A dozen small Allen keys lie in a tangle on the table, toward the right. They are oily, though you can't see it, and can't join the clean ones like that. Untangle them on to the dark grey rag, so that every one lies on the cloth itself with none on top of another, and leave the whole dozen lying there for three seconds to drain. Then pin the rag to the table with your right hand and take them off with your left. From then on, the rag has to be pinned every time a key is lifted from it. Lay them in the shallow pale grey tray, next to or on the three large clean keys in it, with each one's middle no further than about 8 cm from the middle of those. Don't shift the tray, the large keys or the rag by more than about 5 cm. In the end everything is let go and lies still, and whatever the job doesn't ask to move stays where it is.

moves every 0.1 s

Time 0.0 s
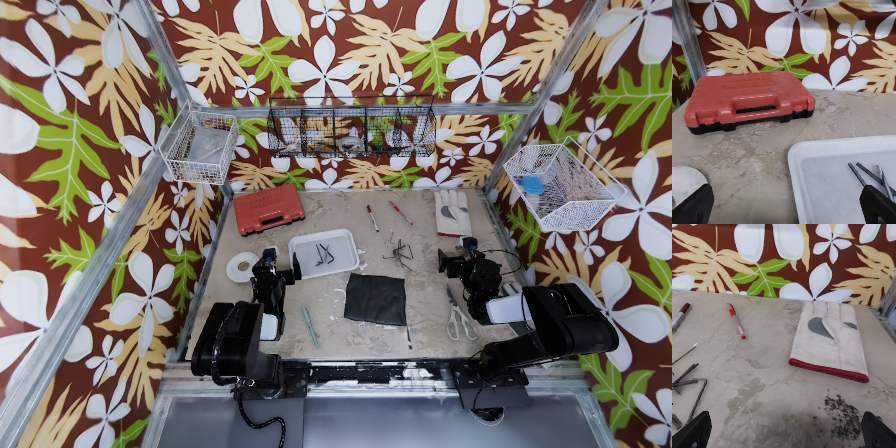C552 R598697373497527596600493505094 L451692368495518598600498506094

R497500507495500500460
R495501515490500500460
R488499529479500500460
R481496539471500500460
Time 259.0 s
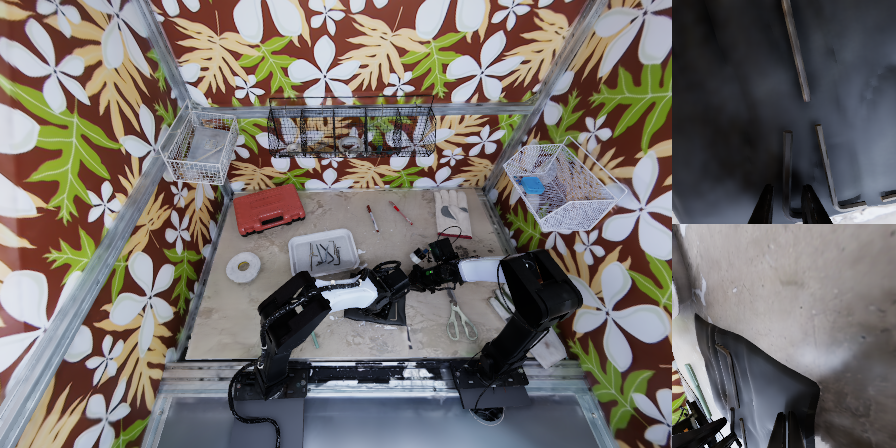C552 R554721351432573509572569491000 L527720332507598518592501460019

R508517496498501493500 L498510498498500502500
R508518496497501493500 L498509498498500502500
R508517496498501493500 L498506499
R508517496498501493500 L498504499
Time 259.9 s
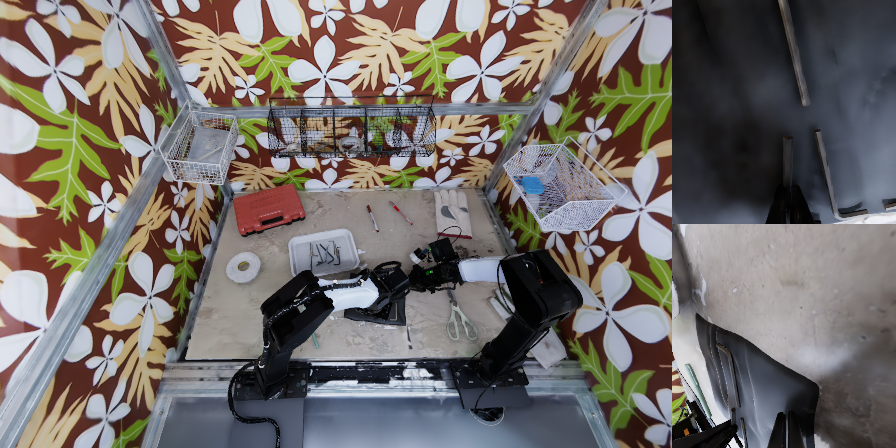C552 R554721351432573509572569491000 L527722332506598517592501460004

R508517496497501493500 L497503498
R508516496498501493500 L497503498
R508516496498501493500 L498503498
R507516496497501493500 L498502498
R507516497498501493500 L497502498
R507516497498501493500 L497502498
R507516497497501493500 L498502498
R507516497497501493500 L498502498
R507515497498501493500 L498502498
R507515497498501493500 L498503498
R507515497498501493500 L498502498
R507515497498501493500 L498496499500500500496
R507515497498501493500 L498491499500500499496
R507515497498501493500 L498479501502499497496
R507515497497501493500 L498467502504499495496
R507515497498501493500 L494458513506497493496
R507515497498501493500 L490450525508495491496
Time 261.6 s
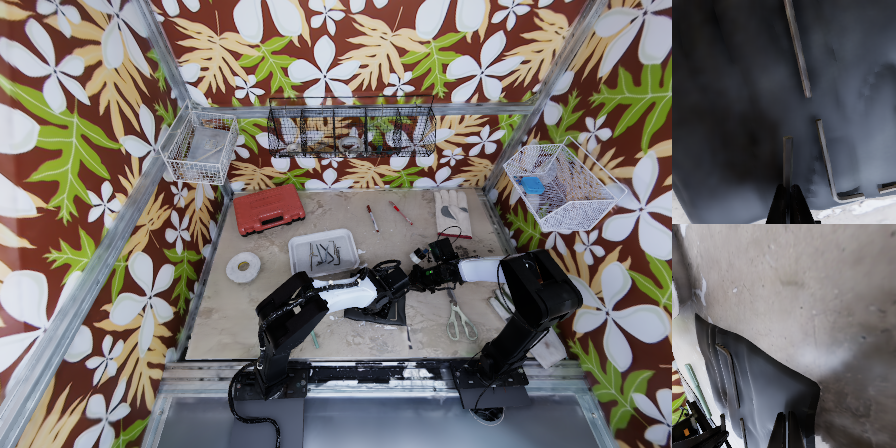C552 R554721351432573509572569491000 L526717332508598518592500461004

R507515497498501493500 L481457542508492492496
R507515497498501493500 L473466553507491494496
R507515497498501493500 L465474562506490496496
R507515497497501493500 L461477565505490497496
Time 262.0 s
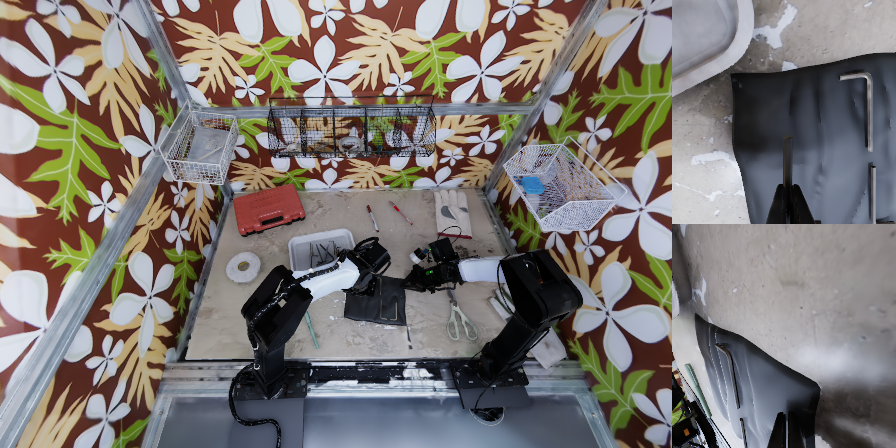C552 R554721351432573509572569491000 L515712349507597523597498475004

R507515497497501493500 L454480566505490498496
R507515497498501493500 L448485564504490499496
R507515497498501493500 L441488558503490500496
R507515497498501493500 L439488554503490499496
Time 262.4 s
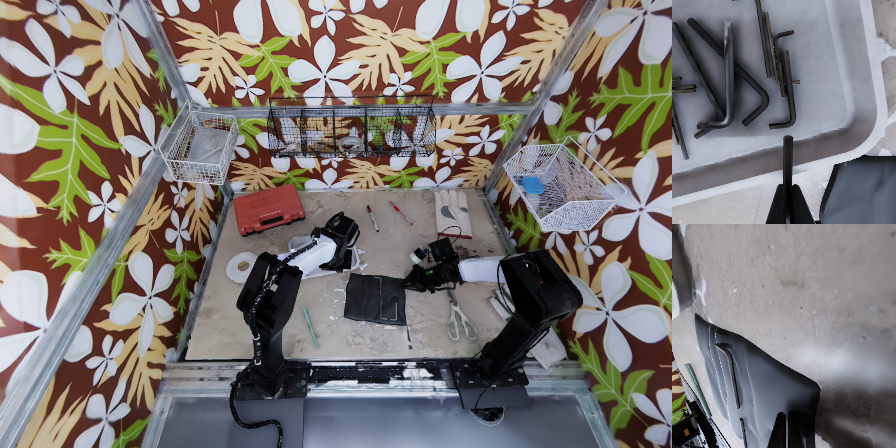C552 R554721351432573509572569491000 L495711369502597525600499493004

R507515497498501493500 L441490546502492499496
R507515497498501493500 L444493540502493499496
R507515497498501493500 L454498531500496499496
R507515497497501493500 L463503524499497499496
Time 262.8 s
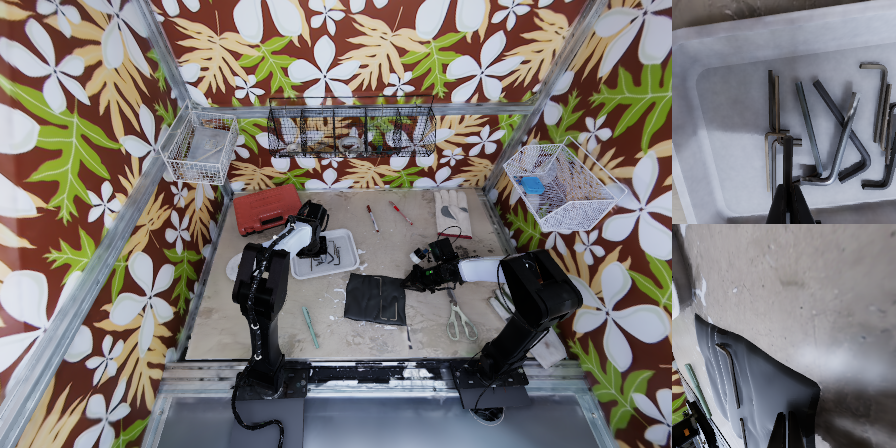C552 R554721351432573509572569491000 L475714380498597523600500506004

R507515497498501493500 L479502517
R507515497498501493500 L491499511501501499496
R507515497498501493500 L499492509502502499496
R507515497498501493500 L502488510504502499496
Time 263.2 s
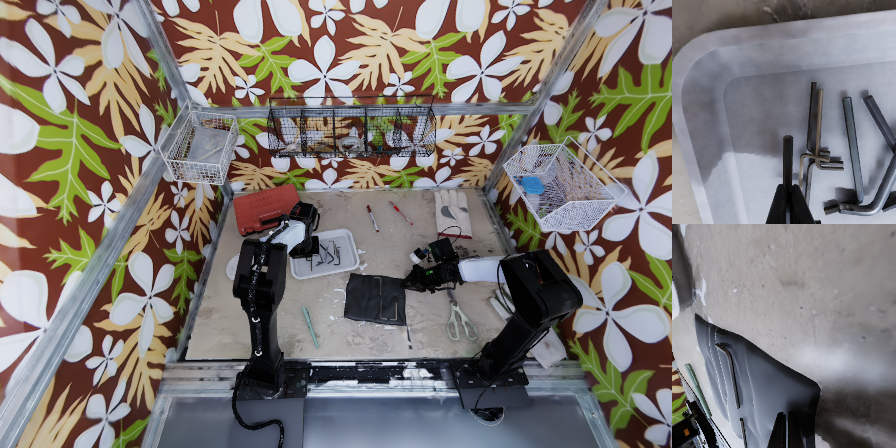C552 R554721351432573509572569491000 L470718381497598519600501508004

R507515497498501493500 L503487510504502499496
R507515497498501493500 L503486510504502499496
R507515497498501493500 L503486510504502499496
R507515497498501493500 L502486509504502499496
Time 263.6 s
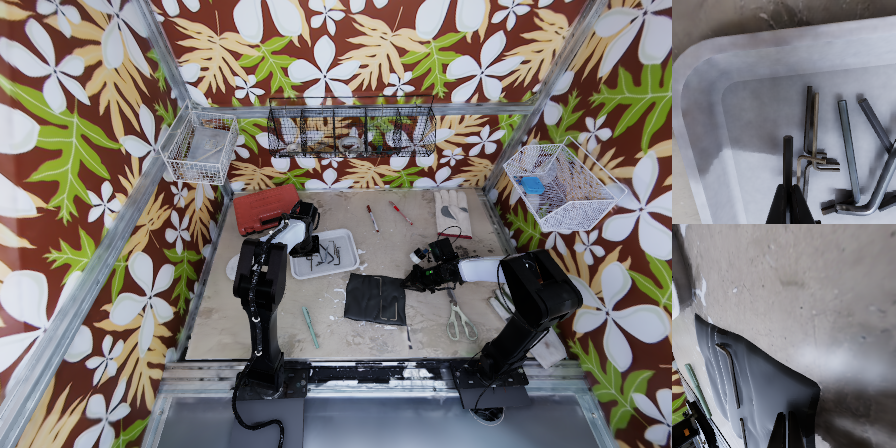C552 R554721351432573509572569491000 L470717382498598520600501507004

R507515497498501493500 L502489507504501499496
R507515497498501493500 L502492504
R507515497498501493500 L501493503
R507515497498501493500 L501493503
R507515497498501493500 L500493503
R507515497498501493500 L501493503
R507515497498501493500 L500494502
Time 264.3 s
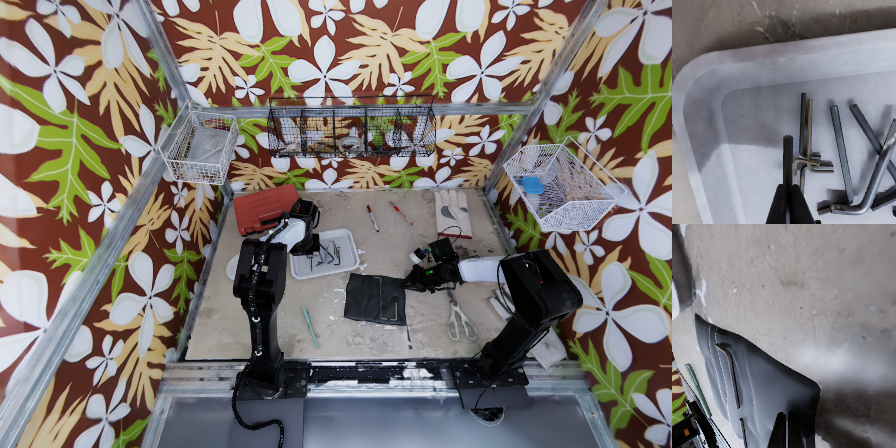C552 R554721351432573509572569491000 L471716383499598521600500506004

R507515497498501493500 L500495502
R507515497498501493500 L500496501
R507515497498501493500
R507516497498501493500
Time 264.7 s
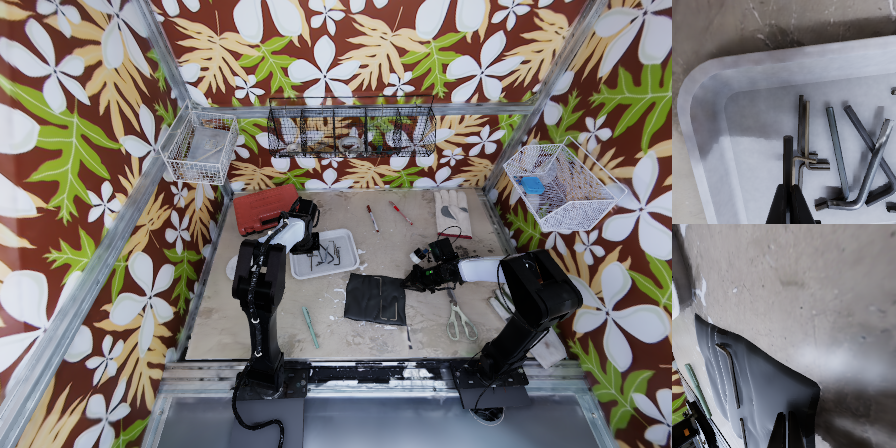C552 R554721351432573509572569491000 L471715384499597522600500506004

R507516497498501493500
R507516497498501493500
R507516497498501493500
R507516497498501493500
R507516497498501493500
R507516497498501493500 L500507498498500500496
R507516497498501493500 L501512498497500500496
R507516497498501493500 L501518498496500500496
R507516497498501493500 L500524497495500501496
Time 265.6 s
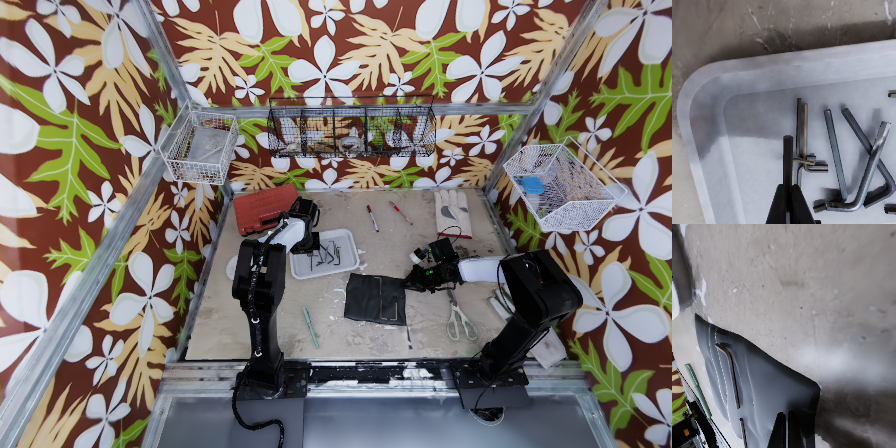C552 R554721351432573509572569491000 L471714384499597523600499506004

R507516497498501493500 L500527497494500501496
R507516497498501493500 L499529495493500501496
R507516497498501493500 L499524495494500501514
R507516497498501493500 L499519496495500501508
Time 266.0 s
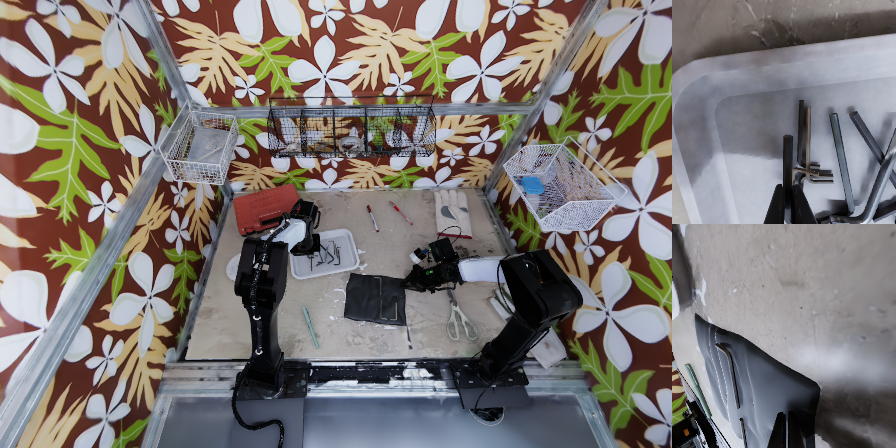C552 R554721351432573509572569491000 L471718384499598521600500506010

R507516497498501493500 L500516496496500501505
R507516497498501493500 L499516496495500501500
R507516497498501493500 L499516495495500501500
R507516497498501493500 L499516495495500501500
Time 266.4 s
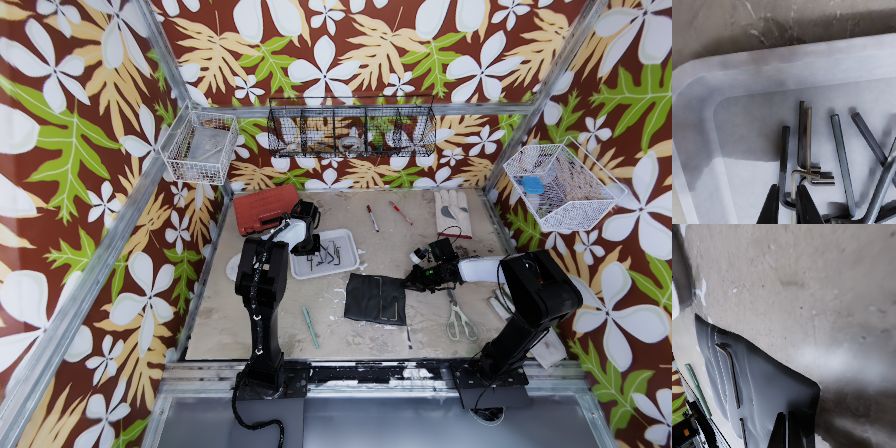C552 R554721351432573509572569491000 L471719384499598520600500506012

R507516497498501493500 L499513496496500501500
R507516496498501493500 L499502498499500500500
R507516496498501493500 L500490499
R507516496497501493500 L500477500504500499500
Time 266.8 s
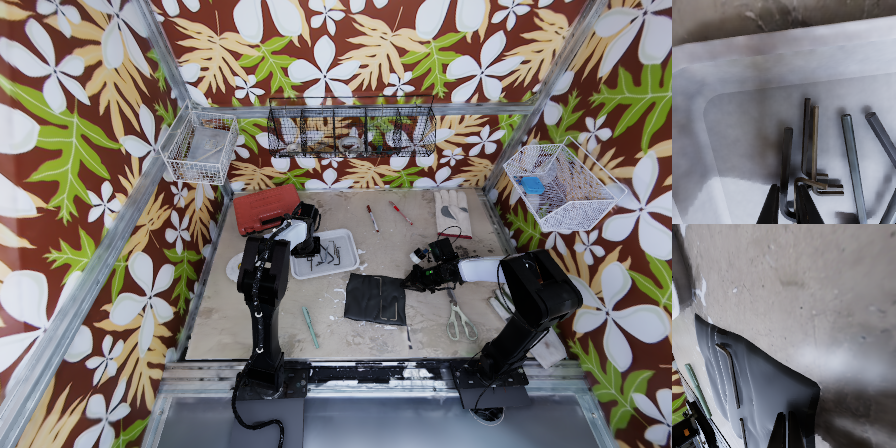C552 R554721351432573509572569491000 L471722383498598518600501506012

R507516497498501493500 L501465501507500499500
R507516496498501493500 L505454503510501498500
R507516497498501493500 L510448503511501498500
R507516496498501493500 L525458499509502497500
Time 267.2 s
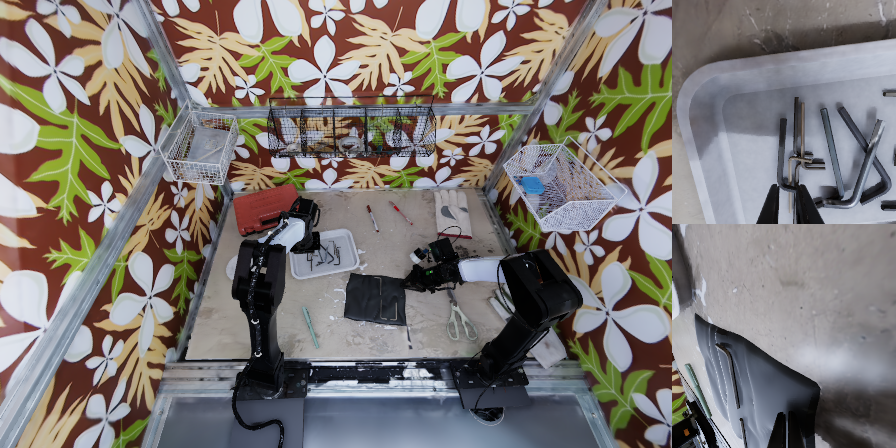C552 R554721351432573509572569491000 L472712384500597524600499505012

R507516496498501493500 L540470495506503497500
R507516496498501493500 L557481490503504497504
R507516496498501493500 L565484487502503497500
R507516496498501493500 L572486481502503498500
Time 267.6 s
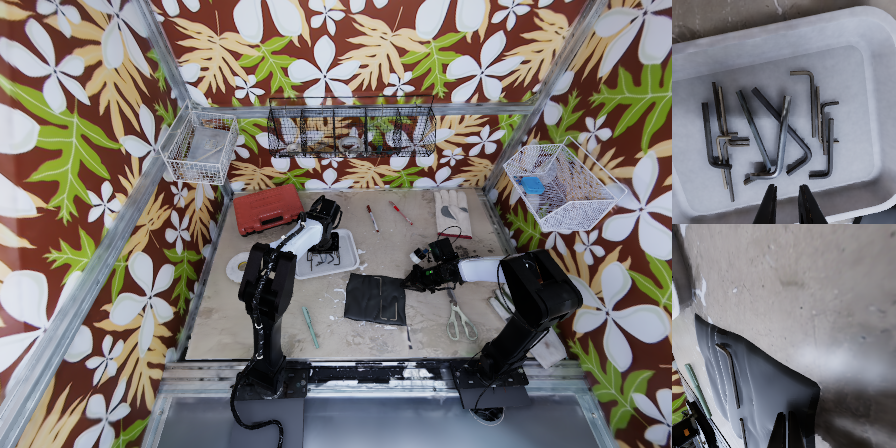C552 R554721351432573509572569491000 L492708380505596526600496496015

R507516496498501493500 L574490476501502498500
R507516496498501493500 L573496469499501499500
R507516496498501493500 L570499465499501500500
R508516496498501493500 L562501461498500501500
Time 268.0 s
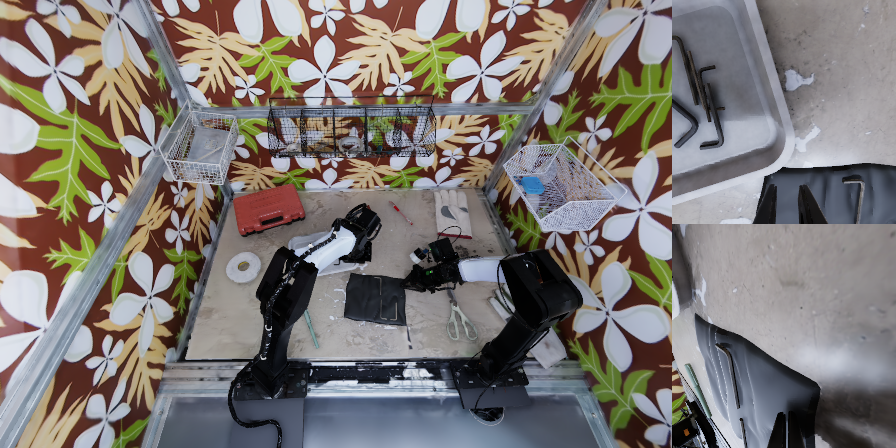C552 R554721351432573509572569491000 L518707369510596526599493488015

R508516496498501493500 L556501460499500501500
R507516496498501493500 L544506464498498502500
R508516496497501493500 L535511469498498503500
R508516496497501493500 L521512479498497504500
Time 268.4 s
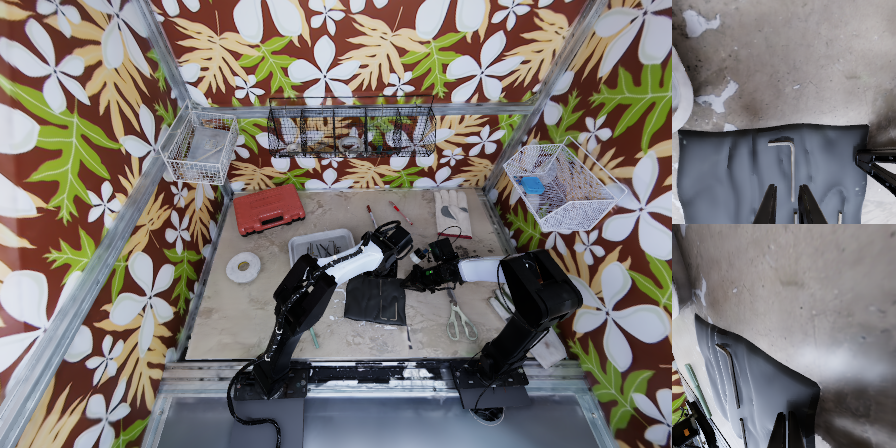C552 R554721351432573509572569491000 L535709356510597522598494483015

R507517496497501493500 L510511487499496504500
R508516496498501493500 L502505496500496503500
R508516496498501493500 L498500500501497502500
R508517496497501493500 L498498502502497502500
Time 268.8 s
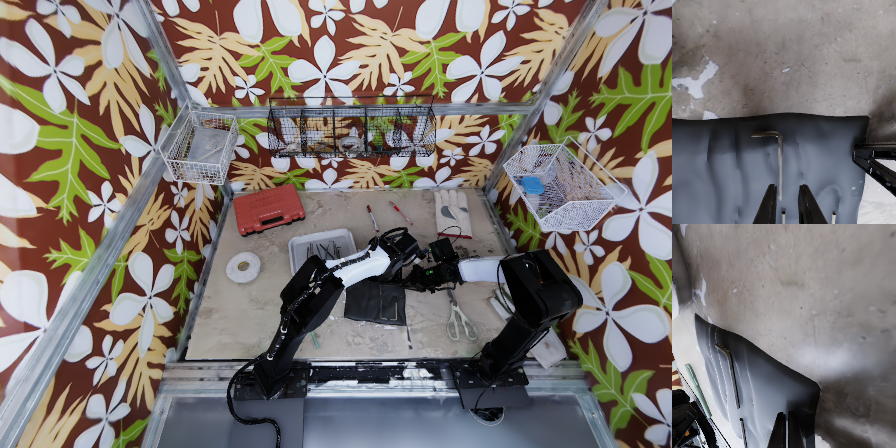C552 R554721351432573509572569491000 L536712353508597521599495485015

R508517496497501493500 L498497502502498502500
R508516496498501493500 L498497502
R508517496498501493500 L498498502
R508517496497501493500 L498499501
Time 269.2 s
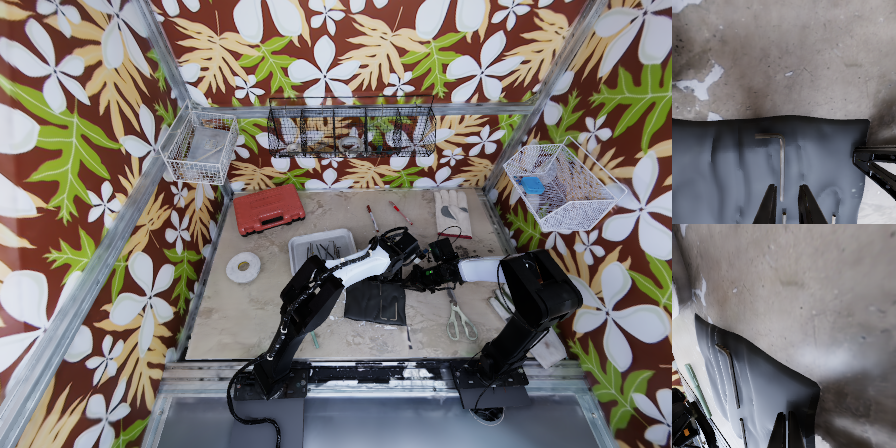C552 R554721351432573509572569491000 L536711354507597522599496486015

R508517496497501493500
R508517496497501493500
R508517496498501493500
R508517496498501493500
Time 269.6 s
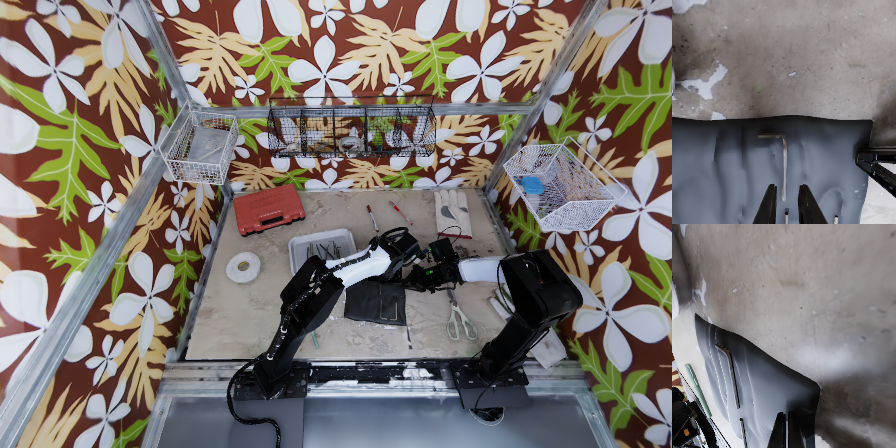C552 R554721351432573509572569491000 L536711354506597523599497487015

R508517496498501493500
R508517496498501493500 L500509499498500501500
R508517496498501493500 L500516497497500502500
R508517496497501493500 L500521496496500503500
R508517496498501493500 L500518496496500503500
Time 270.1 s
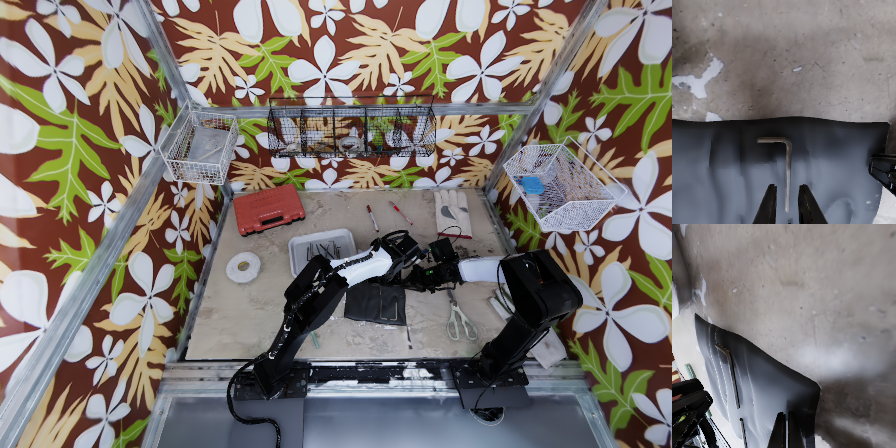C552 R554721351432573509572569491000 L535716353503598520599500487015

R508517496497501493500 L500514497497500502500
R508517496498501493500 L501510499
R508517496498501493500 L501509499
R508517496497501493500 L501509499499500500500
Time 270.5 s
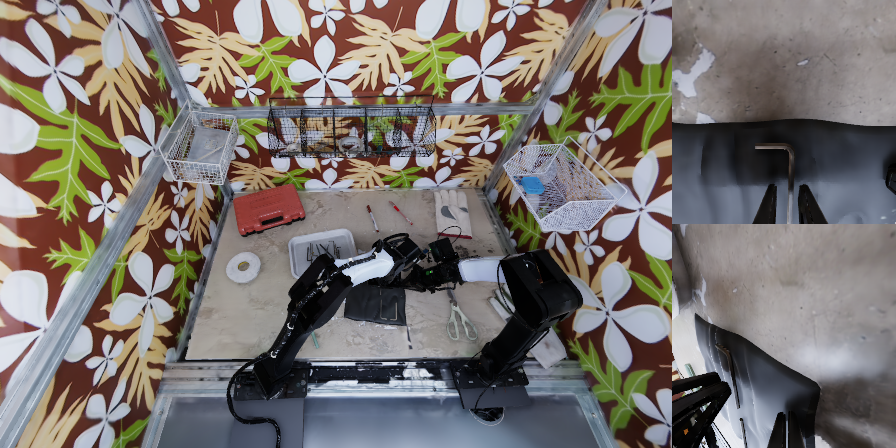C552 R554721351432573509572569491000 L535719353501598519599502487015

R508517496497501493500 L501511499
R508517496498501493500 L500512498498500501500
R508517496498501493500 L500511498
R508517496497501493500 L500508498
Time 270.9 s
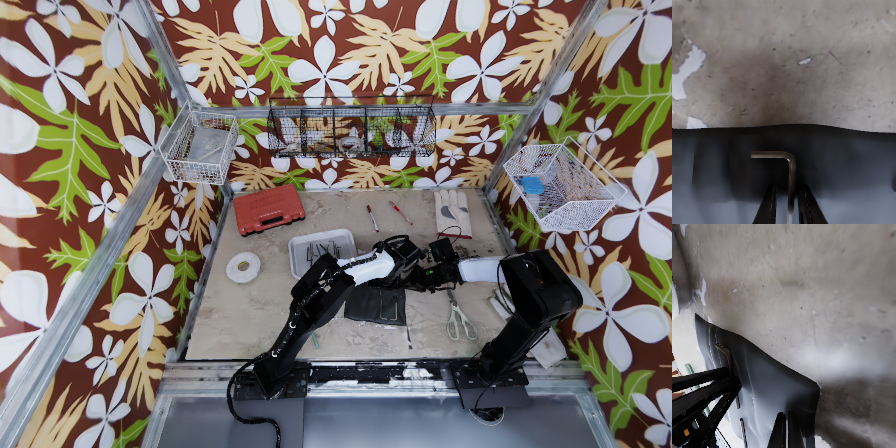C552 R554721351432573509572569491000 L535722353500598518599503487015

R508517496498501493500 L501505499
R508517496498501493500 L500504499
R508518496497501493500 L501504498
R508518496497501493500 L500504499
R508518495498501493500 L500504499
R508517496498501493500 L501504498
R508517495498501493500 L500504499
R508518495497501493500 L500504499
R508518495497501493500 L500504499
R508518495498501493500 L500504499
R508518495498501493500 L500503499
R508518495498501493500 L500503499
R508518495497501493500 L500503499
R509518495497501493500 L500503499
R509518495497501493500 L500503499499500500485
R509518495497501493500 L500503499499500500485
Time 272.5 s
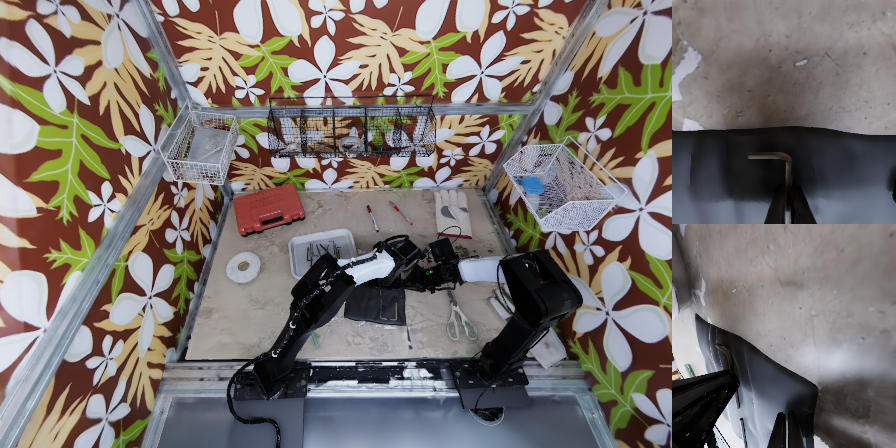C552 R554721351432573509572569491000 L536722353500598518599502487004

R508518495497501493500 L499503499499500501495
R508518495497501493500 L497503498
R508518495497501493500 L497503498
R509518495498501493500 L497503498
R509518495497501493500 L497503498
R509518495497501493500 L498503498
R508518495497501493500 L498503498
R508518495498501493500 L497503498
R508518494497501493500 L497503498
R509518495497501493500 L497503498
R509518495498501493500 L497503498
R509518495497501493500 L498503498
R508518495497501493500 L498497498500500500498
R508518494497501493500 L498491499
R509518495498501493500 L499479499502500498498
R509518495498501493500 L499467499504500496498
R509518495497501493500 L497458503505500494498
R509518494497501493500 L496448507507499493498
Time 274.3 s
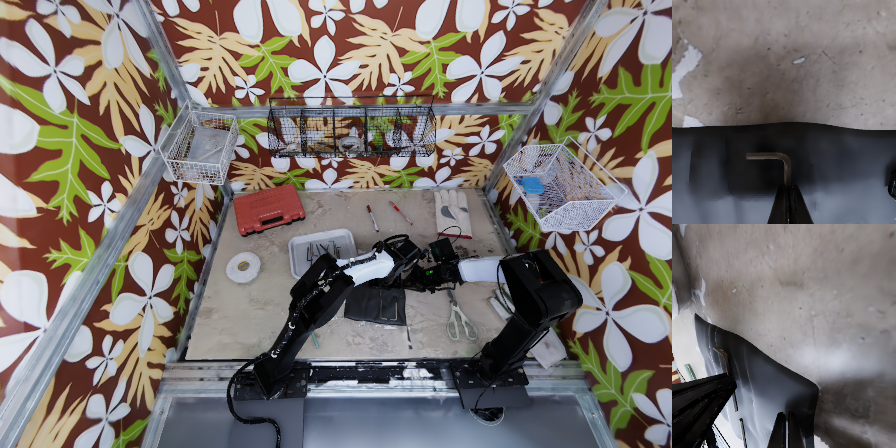C552 R554721351432573509572569491000 L536720353502598518599500487003

R509518494497501493500 L489449520507498494498
R508518494497501493500 L481456530507497495498
R508518494497501493500 L469466543506496498498
R508518495497501493500 L462470552505495499498
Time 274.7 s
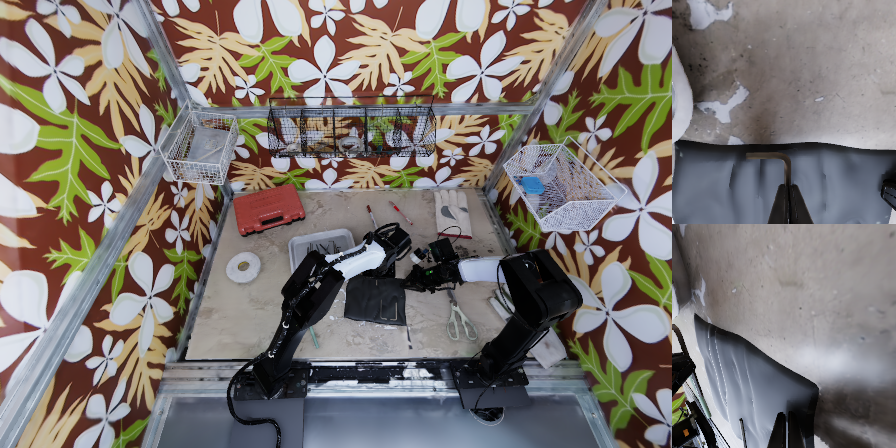C552 R554721351432573509572569491000 L532715359504598521600497491003

R509518495497501493500 L458471556505496499498
R509518495497501493500 L454476556504496500498
R508518495497501493500 L448485551502497502498
R508518495497501493500 L445489547501497503498
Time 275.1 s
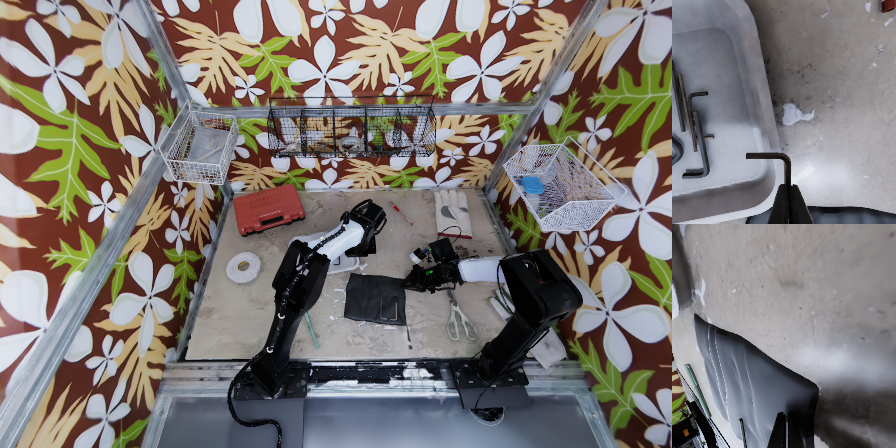C552 R554721351432573509572569491000 L516711381504597525600496501003

R508518495497501493500 L447491541501498502498
R508517495497501493500 L449492537500499502498
R508517495497501493500 L457497529499500502498
R508517495497501493500 L464501523499500502498
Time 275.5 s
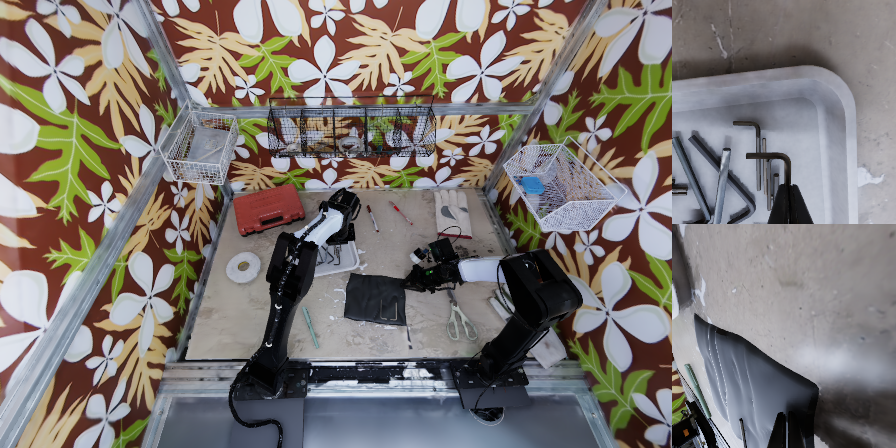C552 R554721351432573509572569491000 L500714393501597523600497507003

R508517495498501493500 L477501512498502502498
R508517495497501493500 L487498506
R508517496497501493500 L495491504
R508517496497501493500 L499486503
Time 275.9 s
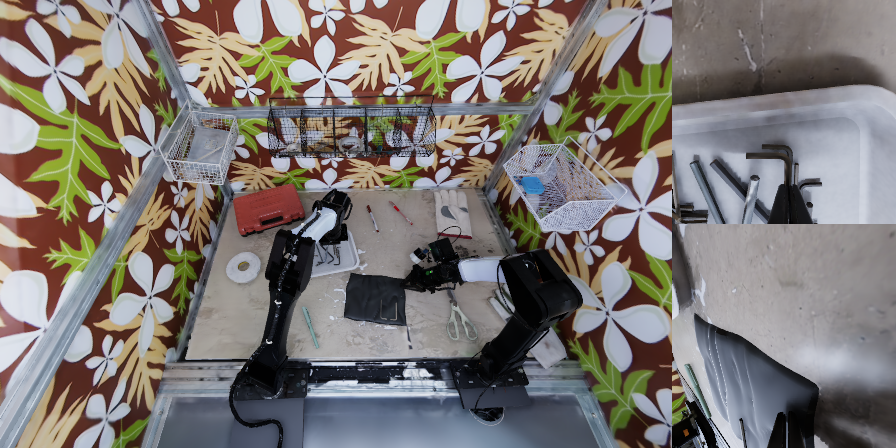C552 R554721351432573509572569491000 L495719395500598520600499507003

R508517496497501493500 L499484504
R508516496497501493500 L499484504
R508516496497501493500 L499484504
R508516496497501493500 L499485503
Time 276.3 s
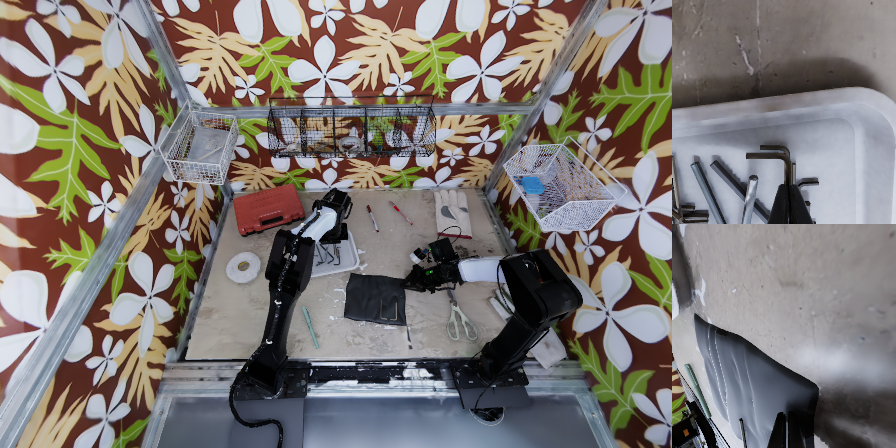C552 R554721351432573509572569491000 L495717395500598520600499505003

R508516496497501493500 L499488502
R507516496497501493500 L499490501
R507516496497501493500 L499491501
R507516496497501493500 L499492501
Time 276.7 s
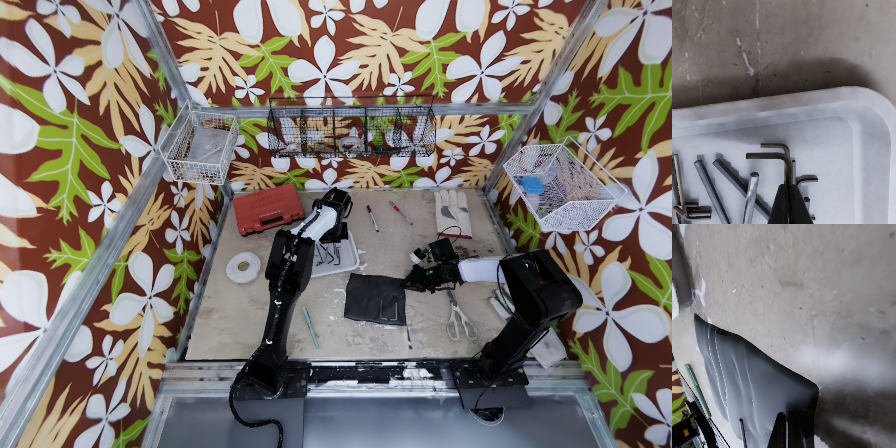C552 R554721351432573509572569491000 L495717395500598520600499505003

R507515496497501493500 L499493501
R507515496497501493500 L499493501
R507515496497501493500 L499493501
R507515496497501493500 L500496501
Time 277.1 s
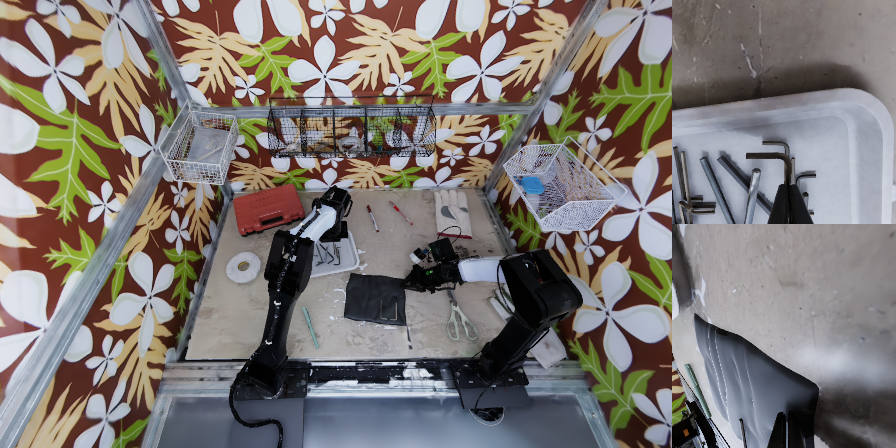C552 R554721351432573509572569491000 L495715396500598522600499505003

R507515497497501493500
R507515497497501493500 L500502499
R507515497497501493500 L500502500
R507515497498501493500 L500503500
R507515497498501493500 L500503499
R507515497498501493500 L500502500
R507515497498501493500 L500502500
R507515497498501493500 L500502500
R507515497498501493500 L500502499
R507514497498501493500 L500502499
R506514497498501493500 L499502500
R506514497498501493500 L500508499498499501498
R506514497498501493500 L500514498
R506514497498501493500 L500520498496499501498
R506514497498501493500 L499527498495499502498
R506514497498501493500 L500530498495499502498
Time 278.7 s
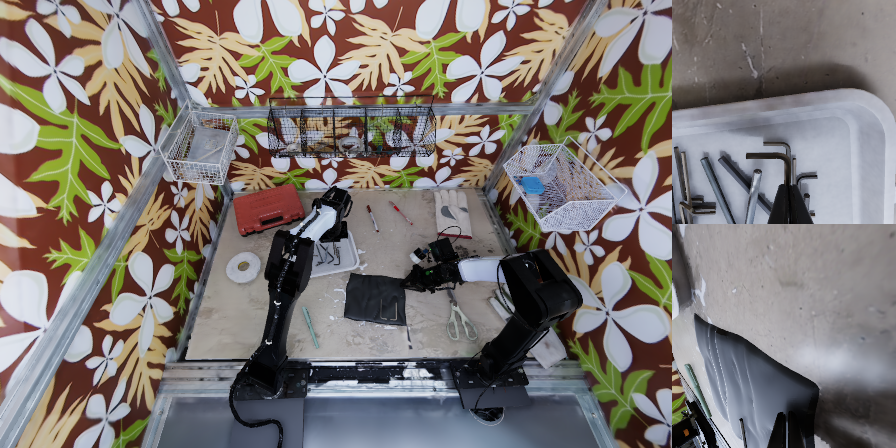C552 R554721351432573509572568491000 L495716395499598521600500505003

R506514497498501493500 L500529498495499502498
R506514497498501493500 L500521500497499501514
R506514498498501493500 L500514501498499500508
R506513498498501493500 L501512501499500500505
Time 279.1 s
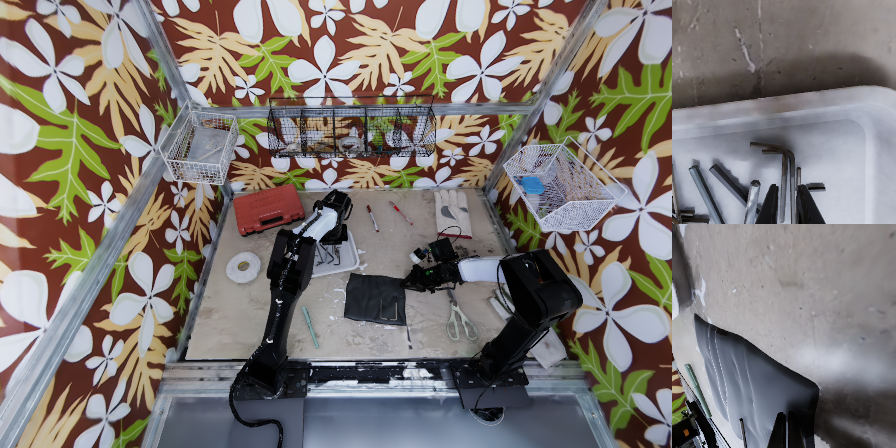C552 R554721351432573509572568491000 L494720395498598518600501505012

R506513498498501493500 L501512501
R506513497498501493500 L501512501
R506514498498501493500 L500512500
R506513498498501493500 L501511499
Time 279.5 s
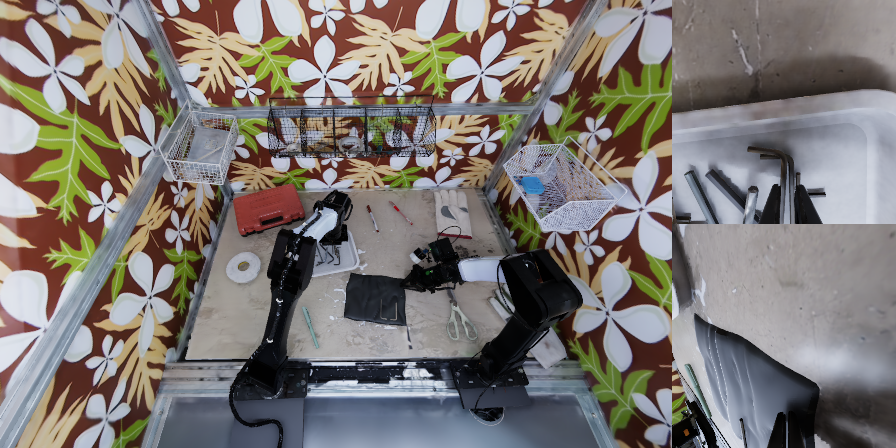C552 R554721351432573509572568491000 L495721395498598518600501505010

R506513498498501493500 L501502499
R506513498498501493500 L501492500501500499500
R506514498498501493500 L501477502504499498500
R506514498498501493500 L501464502506499498500
R506514497498501493500 L503454502508500497500
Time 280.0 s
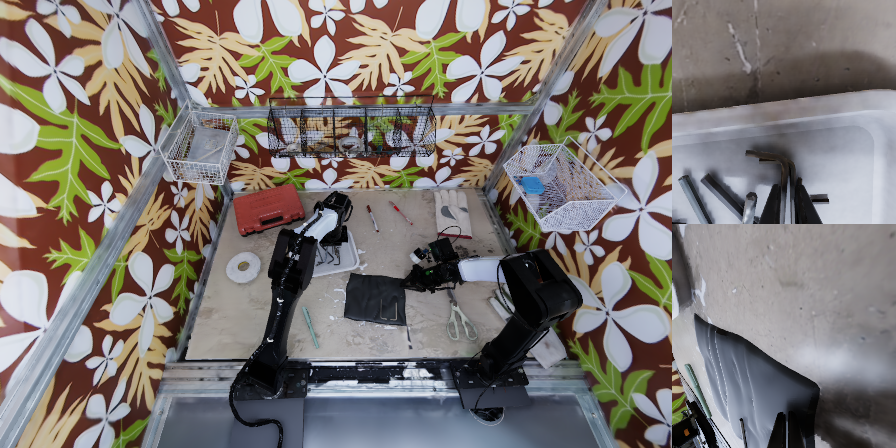C552 R554721351432573509572568491000 L495721395498598518600501505010

R506514497498501493500 L504444501510500496500
R506513498498501493500 L514448492509501496500
R506513498498501493500 L524458482507502496500
R506513498498501493500 L538475465504503497500
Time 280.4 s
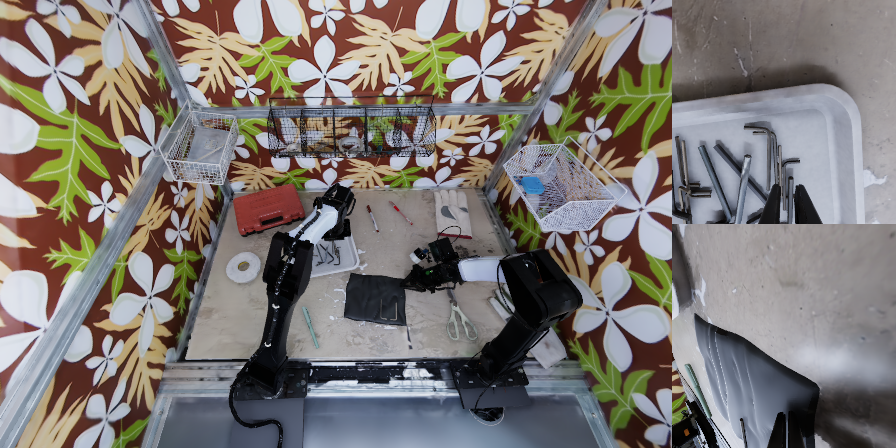C552 R554721351432573509572568490000 L499710393502597525600497504010

R506514498498501493500 L546485454502504498500
R506514498498501493500 L551488445502504497506
R506514498498501493500 L552484442503503496506
R506514498498501493500 L549481438504502495500
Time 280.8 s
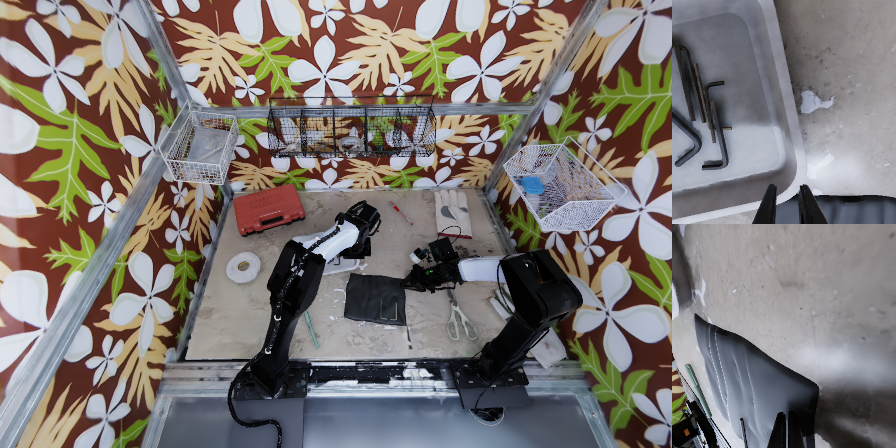C552 R554721351432573509572568490000 L516711374504597522600497495015

R506514498498501493500 L546480436505502495500
R506513498498501493500 L539483433504502495500
R506513498498501493500 L533485433504501495500
R506513498498501493500 L524488438503500496500
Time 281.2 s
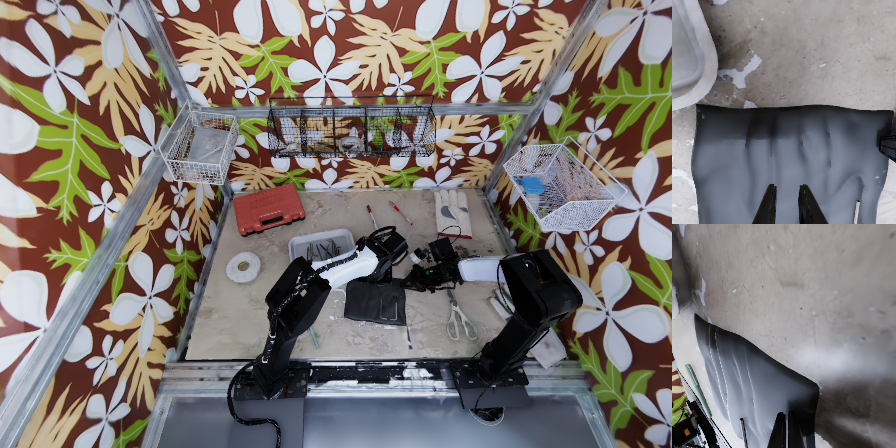C552 R554721351432573509572568490000 L530709350508597522599495488015

R506514498498501493500 L518491443503500497500
R506514498498501493500 L511497454502499498500
R506514498498501493500 L506502460501499500500
R506514498498501493500 L501503474
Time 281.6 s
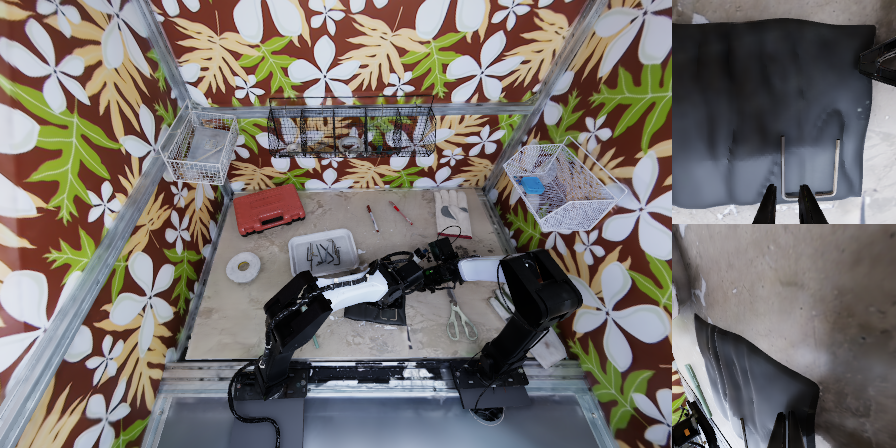C552 R554721351432573509572568490000 L534712333508597521599495484015

R506514498498501493500 L498502484501498500500
R506513498498501493500 L497497494
R506514498498501493500 L497493499
R506514498498501493500 L497492500
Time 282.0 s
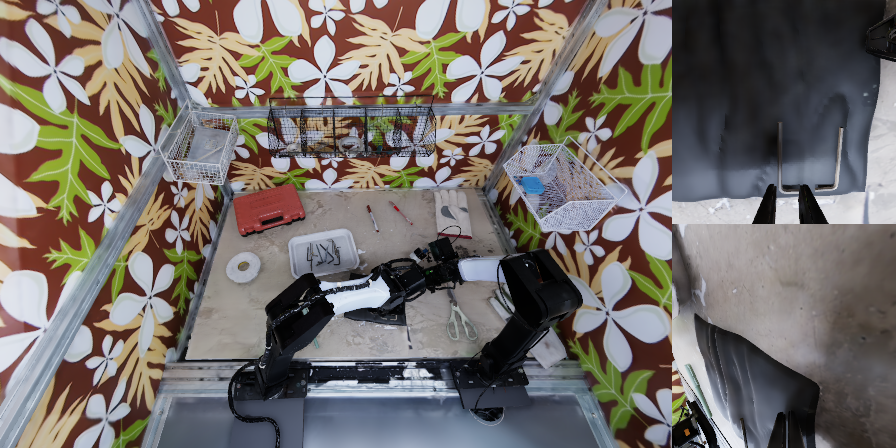C552 R554721351432573509572568490000 L534713331507598521599496486015

R506514498498501493500 L497492499
R506514498498501493500 L497493499
R506514498498501493500 L497492499
R506514498498501493500 L497493499
R506514498498501493500 L498493499
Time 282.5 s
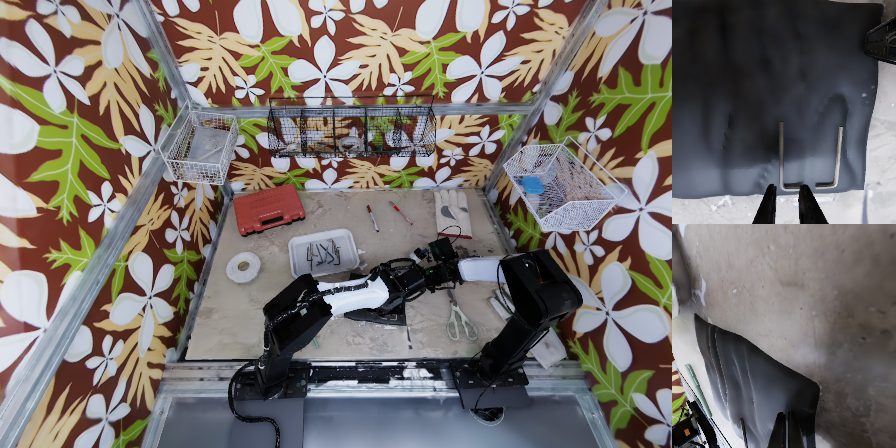C552 R554721351432573509572568490000 L534712331508597522599495486015

R506514498498501493500 L499496499
R506514498498501493500
R506514498498501493500 L498502499
R506514498498501493500 L498502499
R506514498498501493500 L498502499
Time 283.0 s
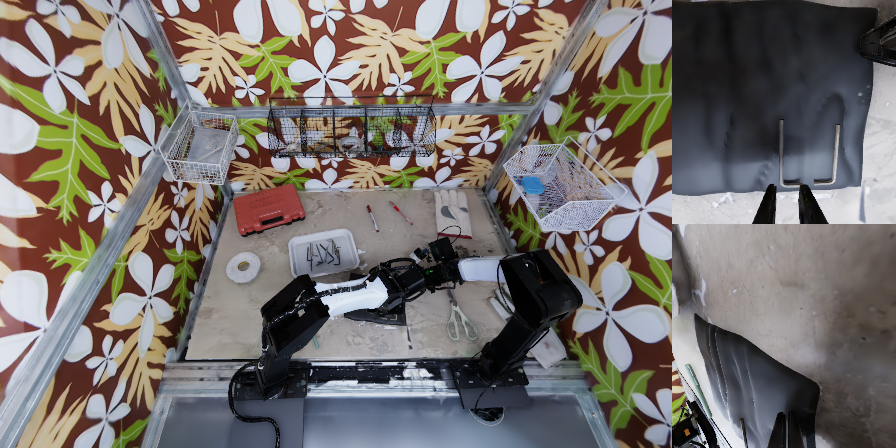C552 R554721351432573509572568490000 L534711331508597523599495486015

R506514498498501493500
R506514498498501493500
R506514498498501493500
R506514498498501493500 L499509499498500503500
R506514498498501493500 L498517497497500504500
R506514498498501493500 L498522497496500505500
R506514497498501493500 L499524496496500506500
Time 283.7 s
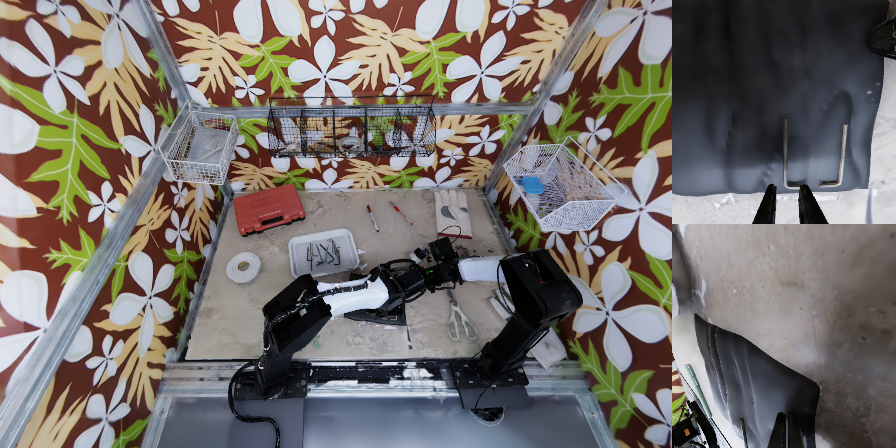C552 R554721351432573509572568490000 L533713330507597522599496486015

R506514497498501493500 L499524497496500505500
R506514498498501493500 L500520497497500504500
R506514498498501493500 L501518498498500503500
R506514498498501493500 L501518499498500503500
